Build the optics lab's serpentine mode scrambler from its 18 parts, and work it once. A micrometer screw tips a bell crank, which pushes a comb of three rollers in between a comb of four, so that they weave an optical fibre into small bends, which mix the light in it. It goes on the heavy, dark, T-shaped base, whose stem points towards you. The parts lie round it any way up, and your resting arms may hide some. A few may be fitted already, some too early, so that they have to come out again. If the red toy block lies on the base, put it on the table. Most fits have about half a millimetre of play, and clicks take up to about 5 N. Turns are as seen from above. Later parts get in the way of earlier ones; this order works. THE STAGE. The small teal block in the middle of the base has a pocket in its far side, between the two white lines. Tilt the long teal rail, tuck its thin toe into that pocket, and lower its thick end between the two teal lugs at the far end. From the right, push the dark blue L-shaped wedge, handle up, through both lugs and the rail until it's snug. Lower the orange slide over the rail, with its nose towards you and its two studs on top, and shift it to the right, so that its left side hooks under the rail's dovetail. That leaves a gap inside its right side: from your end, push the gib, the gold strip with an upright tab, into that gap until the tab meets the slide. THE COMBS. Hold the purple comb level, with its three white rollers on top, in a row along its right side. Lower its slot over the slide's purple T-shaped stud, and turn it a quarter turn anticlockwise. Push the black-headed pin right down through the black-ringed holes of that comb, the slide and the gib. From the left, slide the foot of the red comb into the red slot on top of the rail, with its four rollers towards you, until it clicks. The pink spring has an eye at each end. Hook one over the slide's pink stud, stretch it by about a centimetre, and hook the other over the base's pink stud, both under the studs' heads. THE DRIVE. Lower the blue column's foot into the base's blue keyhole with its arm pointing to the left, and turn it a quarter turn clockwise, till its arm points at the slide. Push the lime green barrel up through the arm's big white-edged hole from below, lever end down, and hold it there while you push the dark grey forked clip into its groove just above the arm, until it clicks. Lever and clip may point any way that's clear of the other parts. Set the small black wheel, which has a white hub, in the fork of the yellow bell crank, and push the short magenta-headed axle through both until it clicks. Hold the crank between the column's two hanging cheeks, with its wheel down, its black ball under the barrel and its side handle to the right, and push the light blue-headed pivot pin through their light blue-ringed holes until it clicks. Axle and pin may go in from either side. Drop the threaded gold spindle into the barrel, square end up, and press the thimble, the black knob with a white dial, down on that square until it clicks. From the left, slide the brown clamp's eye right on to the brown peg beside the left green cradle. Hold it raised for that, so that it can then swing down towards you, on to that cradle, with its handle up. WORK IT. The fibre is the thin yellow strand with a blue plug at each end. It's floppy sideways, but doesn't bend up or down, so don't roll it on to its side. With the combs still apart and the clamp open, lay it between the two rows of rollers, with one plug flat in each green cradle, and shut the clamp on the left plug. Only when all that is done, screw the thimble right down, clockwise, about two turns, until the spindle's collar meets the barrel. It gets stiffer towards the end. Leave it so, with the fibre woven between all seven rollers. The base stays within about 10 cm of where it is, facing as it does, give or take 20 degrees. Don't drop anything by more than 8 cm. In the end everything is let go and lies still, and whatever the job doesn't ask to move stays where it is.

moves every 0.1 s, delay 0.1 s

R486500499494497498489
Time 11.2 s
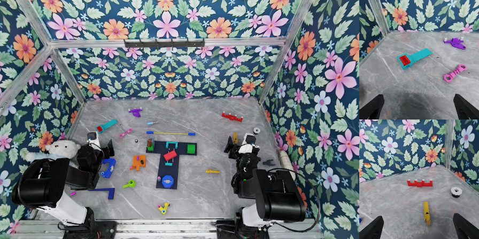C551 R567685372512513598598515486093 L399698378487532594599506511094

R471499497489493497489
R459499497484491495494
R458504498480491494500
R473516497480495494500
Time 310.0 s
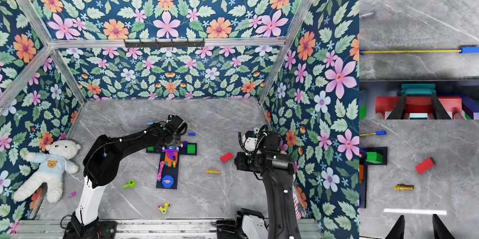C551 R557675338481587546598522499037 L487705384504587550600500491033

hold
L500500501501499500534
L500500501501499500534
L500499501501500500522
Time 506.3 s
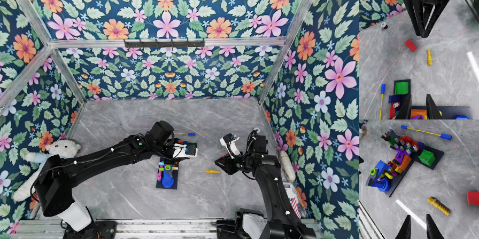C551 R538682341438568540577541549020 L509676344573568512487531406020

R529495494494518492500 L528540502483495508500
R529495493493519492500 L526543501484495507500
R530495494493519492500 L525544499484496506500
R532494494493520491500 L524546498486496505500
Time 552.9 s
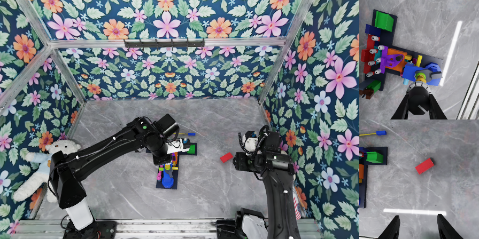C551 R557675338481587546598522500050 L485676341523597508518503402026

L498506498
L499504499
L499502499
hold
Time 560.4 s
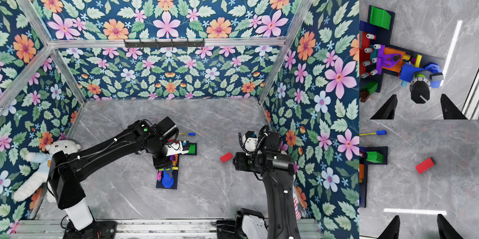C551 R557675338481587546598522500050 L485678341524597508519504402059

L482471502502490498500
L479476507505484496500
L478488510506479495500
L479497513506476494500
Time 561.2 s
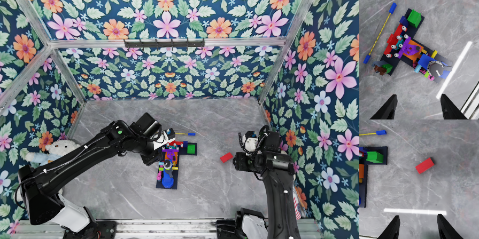C551 R557675338481587546598522500050 L474668345530591530549512414059

L489510525511473489500
L489510526512473489500
L489512526512473488500
L489513527512473488500
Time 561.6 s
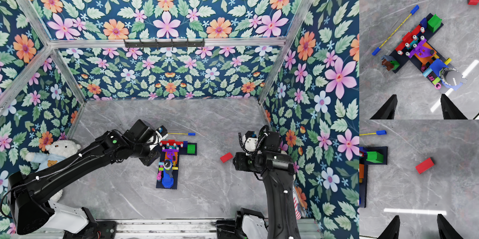C551 R557675338481587546598522500050 L470671349529584545569515429059

L488516527512473488500
L488516528513473488500
L488518527514473488500
L488519526514473487500
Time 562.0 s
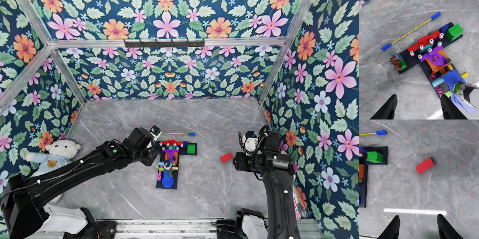C551 R557675338481587546598522500050 L466678354524577559584514448059

L487520525514473487500
L487520524515473486500
L487521523514475487500
L489521521513477488500
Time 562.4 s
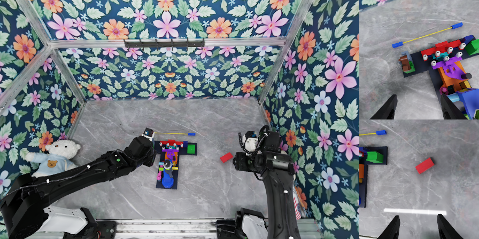C551 R557675338481587546598522500050 L462685359516568572595509470059

L491521519511481490500
L493516515508485493500
L494513514506488495500
L495512513505491496500
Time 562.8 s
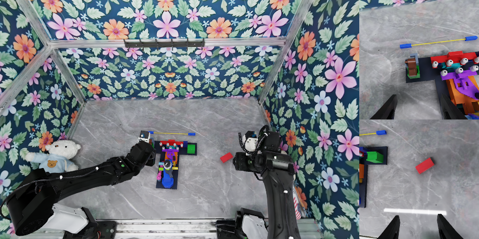C551 R557675338481587546598522500050 L461690363511561579598504483059

L493515511503493498500
L492517510502494499500
L492517509501494500500
L492517508501494500500
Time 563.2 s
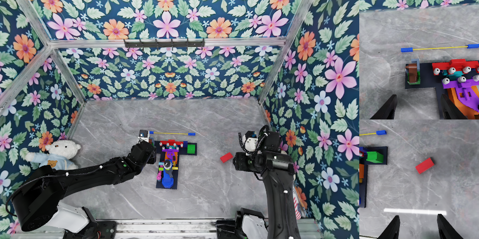C551 R557675338481587546598522500050 L461691366510558581599501487059

L492518507501494501500
L492516505500495501500
L492514503500496501500
L492512502500496501500
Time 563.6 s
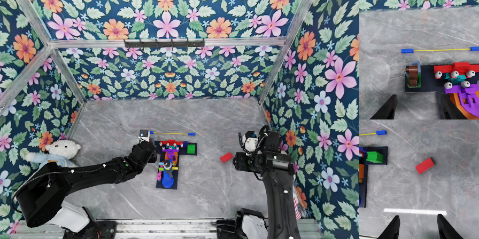C551 R557675338481587546598522500050 L461693368509557581599501488059

L492512501499496501500
L492513501499497502500
L492513501499497502500
L493512500499497502500
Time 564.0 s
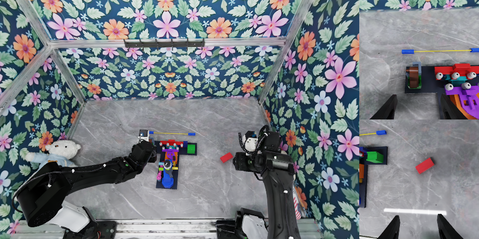C551 R557675338481587546598522500050 L460694368508557582599501490059

L496507500
L499502500
hold
hold
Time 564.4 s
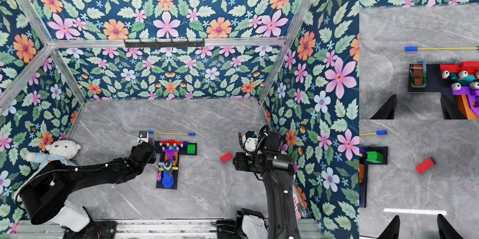C551 R557675338481587546598522500050 L459695368506558582600502492059

hold
hold
hold
L501504504499501500471
L501507508499501500471
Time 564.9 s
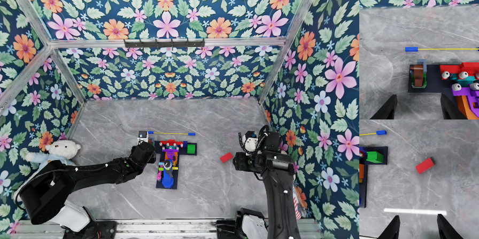C551 R557675338481587546598522500050 L459696368506558582600502492046

L501508511499501500485
L502504509
L505499509
L507497510501503499500
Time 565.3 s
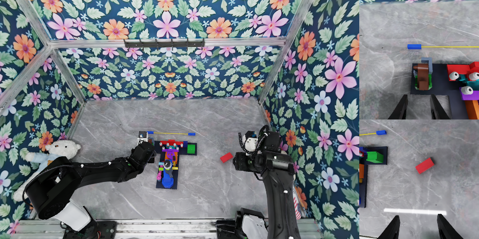C551 R557675338481587546598522500050 L457699370503559581600503494031

L507499511
L507499512
L507497513501503498500
L508494511501503498500
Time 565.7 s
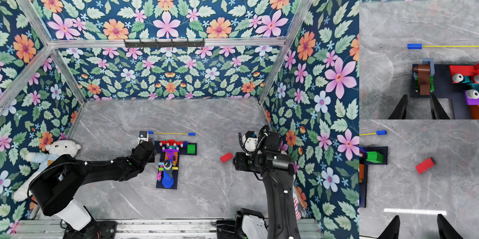C551 R557675338481587546598522500050 L457702372503560580600503494031

L508493509502503498500
L508492506502503498500
L508493505501503499500
L507494505501503499500
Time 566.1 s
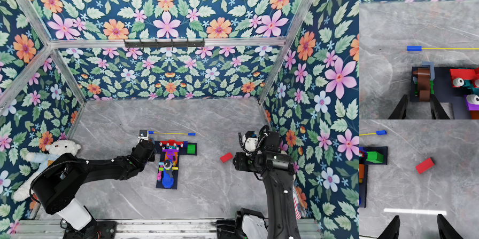C551 R557675338481587546598522500050 L457702373503559581600503494031

L507494505
L506495504
L504497502
L501499501
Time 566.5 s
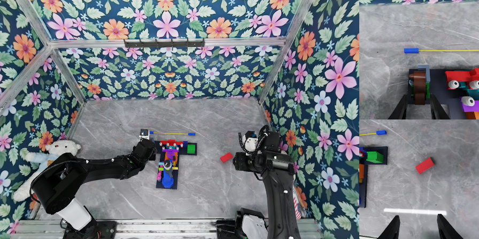C551 R557675338481587546598522500050 L459700374506558581600502492031

hold
hold
L500500500500500500479
L500500500500499500479
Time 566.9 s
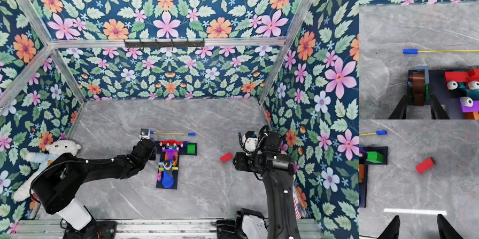C551 R557675338481587546598522500050 L459700374506558581600502491021

L500500500500499500489
hold
hold
hold
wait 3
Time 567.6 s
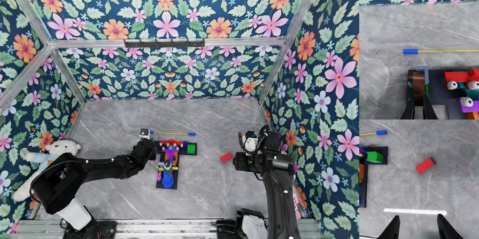C551 R557675338481587546598522500050 L459700374506558581600502491012

hold
hold
hold
L500496502495500500500
L500493504490500500500
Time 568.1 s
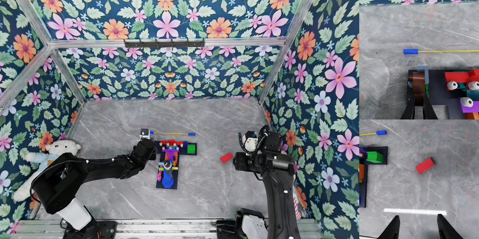C551 R557675338481587546598522500050 L459700374505559581600502492012

L500491506486500500500
L500490507485500499500
L500490509485500498500
L500489511486500498500
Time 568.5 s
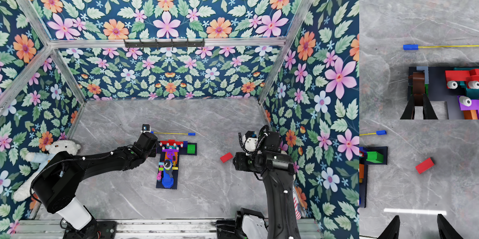C551 R557675338481587546598522500050 L459699375503572569600504491012

L500489513487500498500
L501489515488499498500
L501490516488499498500
L501491518488499498500
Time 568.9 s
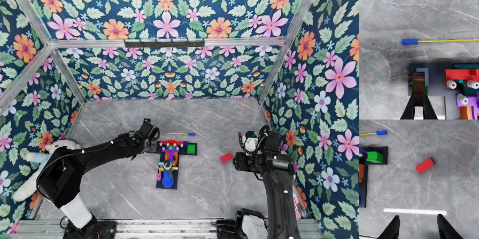C551 R557675338481587546598522500050 L459697376501584555599504491012

L501492519489499497500
L501493521489499497500
L501495522490499497500
L502496524491499498500
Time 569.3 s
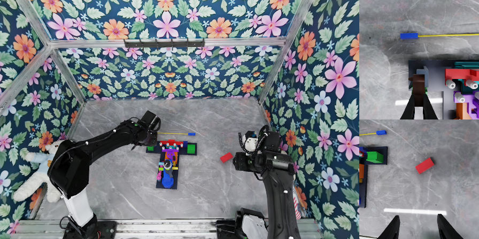C551 R557675338481587546598522500050 L459696378500593537600504491012

L502498526492499498500
L502500528492499498500
L502502528493500497500
L502504528495500497500
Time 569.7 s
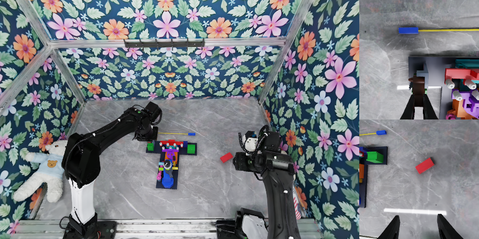C551 R557675338481587546598522500050 L460696380498598520600504491012

L502505527498500497500
L502507527497500498500
L502509526496500498500
L502510525497500498500
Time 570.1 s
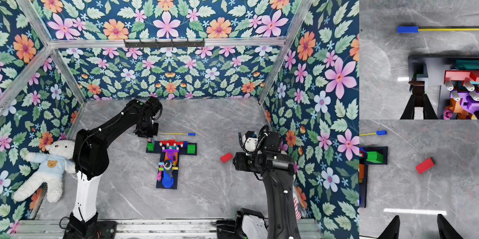C551 R557675338481587546598522500050 L460696384498599511600503492012

L501509518
L501507508
L501506506
L501506506
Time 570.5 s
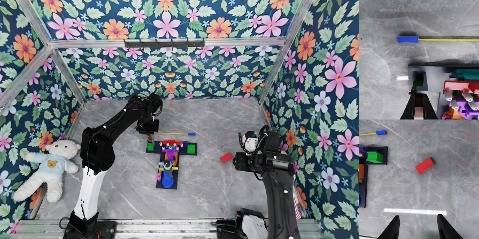C551 R557675338481587546598522500050 L460697387498600509600503492012

L501506506
L501506506
L501506506
L501505506
L501505505
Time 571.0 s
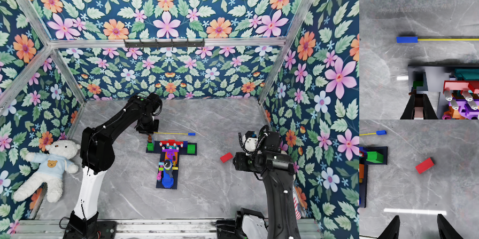C551 R557675338481587546598522500050 L460697387499600509600501491012

L501505505
L501504504
L501504504
L501504504
L501504504
L501504503
L501503502
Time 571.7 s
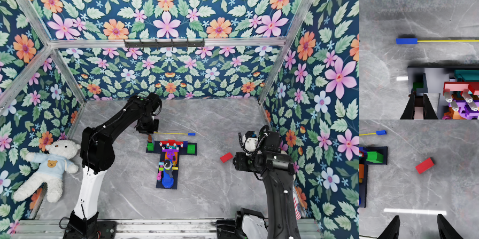C551 R557675338481587546598522500050 L460697388500600509600501491012

L501503502
L501503501
L501502501
hold
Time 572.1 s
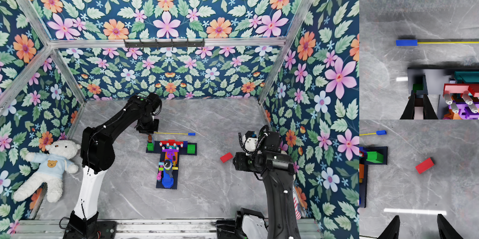C551 R557675338481587546598522500050 L460698389500600510600501492012

hold
hold
hold
L500500497
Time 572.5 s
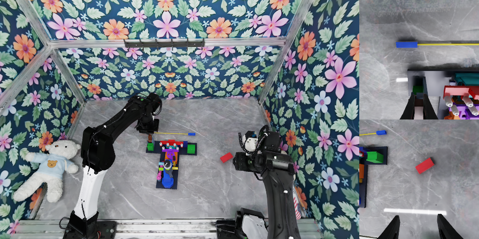C551 R557675338481587546598522500050 L460698389500599511600501492012

L500499497
L500499496
L500499496
L500498495
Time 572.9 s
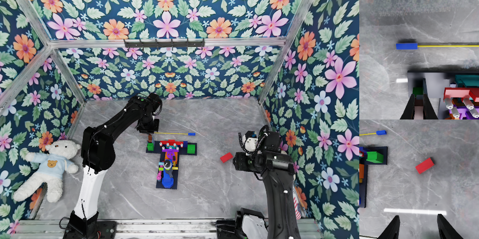C551 R557675338481587546598522500050 L460698390500599511600501492012

L500498495
L500498495
L500498495
R500500500500500500483 L499498495499500500522
R500500500500500500483 L499498496499500500522
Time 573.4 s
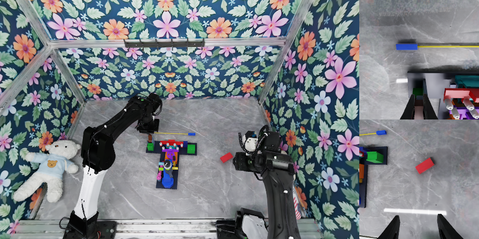C551 R557675338481587546598522500042 L460699390500599512600501492021

R500500500500500500491 L498497494498500500512
L498495494
L497495494
L498494495
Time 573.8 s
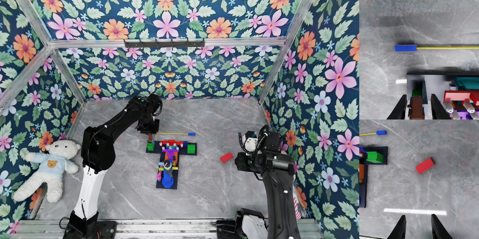C551 R557675338481587546598522500034 L460700390500599511600501492033

R494503510501492499500 L499486493506500497500
R487505521502485498500 L501477492514500493500
R482508530503478498500 L498467497519505490500
R479506536506474498500 L498457506521510488500
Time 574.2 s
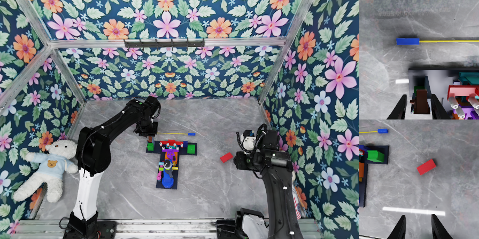C551 R555678341477588542597521508034 L457698384502599514600499491033

R479505538508473498500 L501462520520517489500
R478502539510472498500 L499472523515523491500
R477503539509472498500 L496482522511526494500
R477505539509471498500 L494487518509528496500
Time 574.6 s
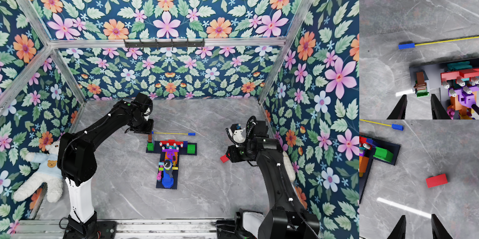C551 R550682352469587538593519532034 L456689388515595526596492474033

R476507538508471498500 L497487516509530496500
R476507537508471499500 L498487516509531496500
R476508536508471499500 L499488518509532495500
R476509534508471499500 L498490518509532495500
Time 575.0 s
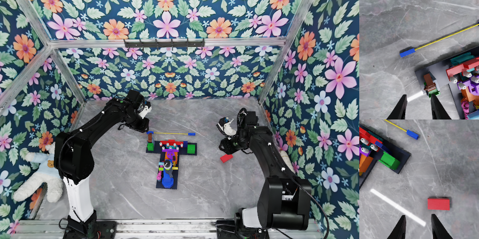C551 R544686364461587532581516556034 L454686391525594525586491450033

R475511533507470499500 L498498516508532496500
R474512532507470499500 L497506513506532497500
R475514532506470499500 L497510512505532498500
R475515530505470499500 L497510512505532497500
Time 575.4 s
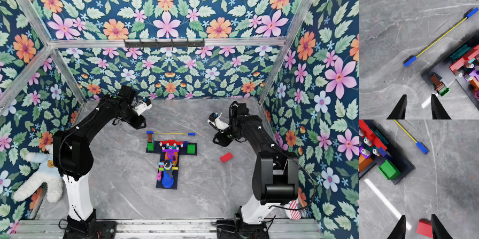C551 R538690375456586525564510576034 L451686395534592522569492428033

R475516528504470500500 L497511511505532497500
R475518525503470500500 L497513510505533496500
R475520522502470500500 L496516509505533496500
R475522520501470499500 L496518509505532496500
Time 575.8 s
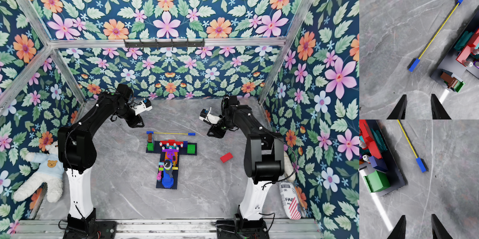C551 R532695389452586519541503591034 L449690399540590515545495411033

R474524518500470499500 L496520508504532496500
R476524515499472499500 L496519507504530495500
R482519504498478500500 L498515503503524495500
R484521496496484501500 L498517500502522495500
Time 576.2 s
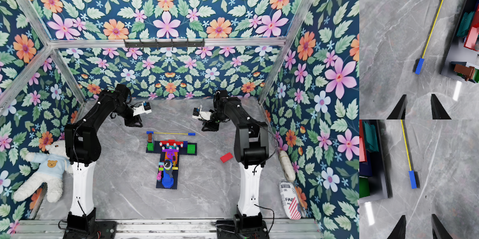C551 R526701399451586511517497598034 L446695402545589507520498402033

R485521490495488501500 L498517501502522495500
R484521493495490501500 L499519504502521495500
R486517491495492501500 L501520501501516496500
R490512491495495502500 L503519497499511496500
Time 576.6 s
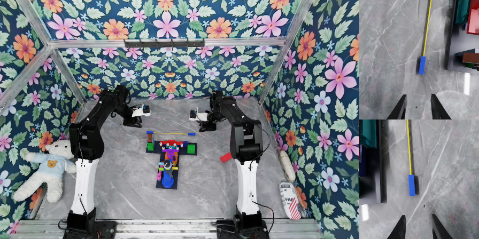C551 R523706400451587507509497600034 L445700405547588502502501400033

R494507490495497502500 L505514496499508496500
R495506490495497502500 L507513497499506496500
R495506490495497502500 L507515498499505496500
R495506490495497502500 L508517498498505496500
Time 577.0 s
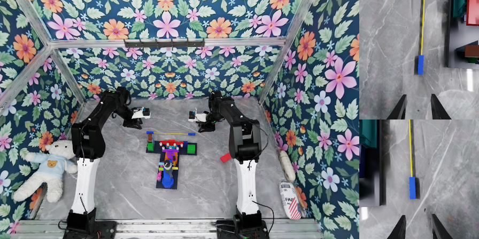C551 R523706400451587506508497600034 L445702404547588500497502400033

R496506491496498501500 L508519498498505496500
R497505493497499501500 L507517498498504497500
R497502496 L506512499499503497500
R498502497 L505508500499502497500
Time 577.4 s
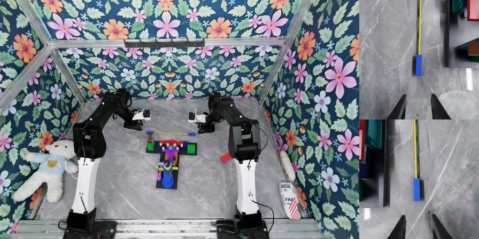C551 R522707398449586503506500600034 L445705404547588498494501400033

R500502497 L505508499499502497500
R501503498 L505508499499502497500
R501503498 L505508499499502497500
R501503498 L505508499499501497500
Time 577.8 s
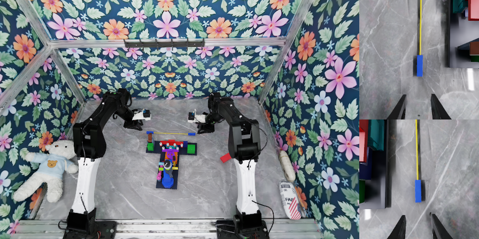C551 R522707398449586502506501600034 L446705404548588499494502400033

R501502499 L504507499498501498500
L503504499
hold
L501496500
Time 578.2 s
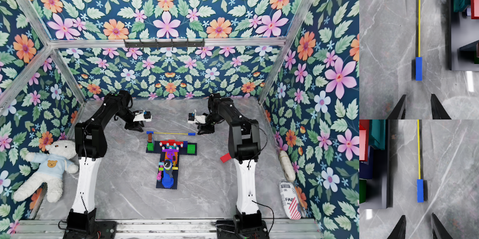C551 R522708397449586502506502600034 L446708404549587496493500400033

R500499502 L500493501
R500499502 L500494501
R500499502 L500495500
L499498499
